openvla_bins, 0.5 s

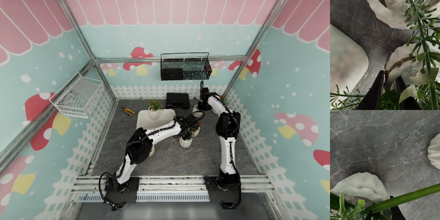R 340 -5 939, 18 35 92, 97 11 -23, 14. L 135 181 780, 18 41 90, 60 68 -43, 13. Camera 796, 0 -63 -77

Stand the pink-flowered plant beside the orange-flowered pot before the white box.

127 116 116 129 127 128 0 129 106 103 128 129 127 0
